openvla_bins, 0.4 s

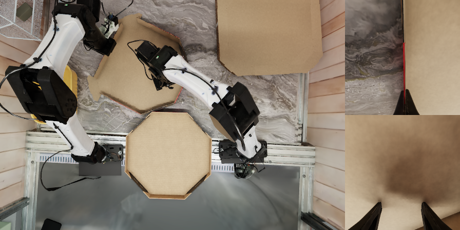R -21 -142 726, 2 3 100, 92 -38 0, 59. L -270 -267 716, 0 3 100, 89 45 -2, 1. Camera 739, 0 -2 -100

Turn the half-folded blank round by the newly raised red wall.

127 126 90 128 128 128 164 133 126 124 128 128 102 0
